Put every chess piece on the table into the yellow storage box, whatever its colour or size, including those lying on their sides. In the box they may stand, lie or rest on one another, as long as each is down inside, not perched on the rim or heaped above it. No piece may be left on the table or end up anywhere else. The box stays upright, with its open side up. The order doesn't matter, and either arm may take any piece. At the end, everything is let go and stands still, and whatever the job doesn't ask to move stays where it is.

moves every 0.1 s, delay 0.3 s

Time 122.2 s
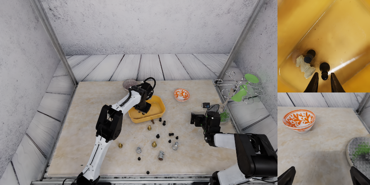C549 R592703382508548587600495493096 L505712394511597519585501447020

L470453453503499498508
L474464459506499497508
L476481463507499496511
L477492465507499496507
L477496464507499496510
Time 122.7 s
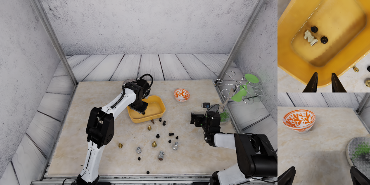C549 R592703382508548587600495493096 L497697381510598517585500447025

L476495465509499495507
L475496463510498494508
L473498460510498494505
L470501457510498495500
L469503454509498495500
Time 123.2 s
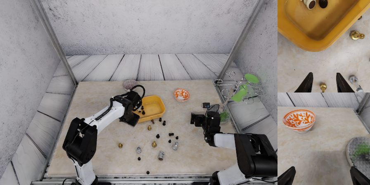C549 R592703382508548587600495493096 L485700360511598518585500447040

L473510461509498495500
L478516470508498496500
L488520487507498497500
L495521500506498497500
L501518509506498497500
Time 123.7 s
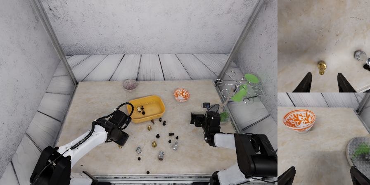C549 R592703382508548587600495493096 L472705338515596523585500447043

L502516511506498497500
L501510511505498498500
L501503510504498498500
L500498509504498498500
L499497507503498499500
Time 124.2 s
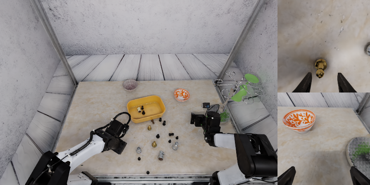C549 R592703382508548587600495493096 L470715334516596525585500447043

L498498506503498499500
L498498505
L498498504
L498499502
hold
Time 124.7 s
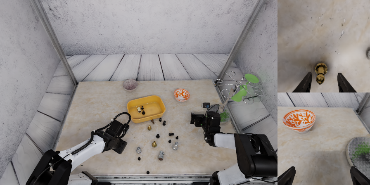C549 R592703382508548587600495493096 L470715336517595527585500448043

hold
L500498500
L501498501
hold
hold
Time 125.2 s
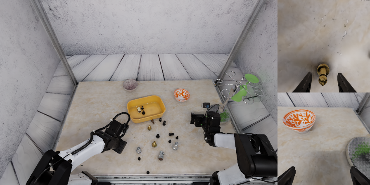C549 R592703382508548587600495493096 L470715336517594528586500449043

hold
L500500500499500500460
L500500500499500500460
L500500500500500500478
L500500500500500500489
